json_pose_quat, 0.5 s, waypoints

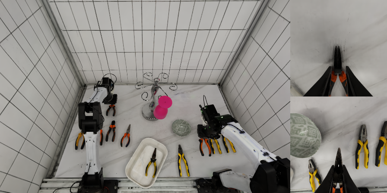R 240 -267 105, 24 -2 -97, -9 -100 0, 16. L 539 302 29, 32 -3 -95, -5 -100 2, 31. Camera -132 57 884, 65 0 -76, -1 -100 -1
{"right": {"position": [0.240, -0.267, 0.105], "rotation": [0.006, 0.992, -0.047, 0.120], "gripper": 0.016}, "left": {"position": [0.539, 0.302, 0.029], "rotation": [0.011, 0.987, -0.024, 0.161], "gripper": 0.031}}

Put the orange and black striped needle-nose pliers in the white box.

{"right": {"position": [0.241, -0.270, 0.117], "rotation": [0.011, 0.990, -0.052, 0.132], "gripper": 0.000}, "left": {"position": [0.548, 0.302, 0.014], "rotation": [0.011, 0.985, -0.028, 0.169]}}
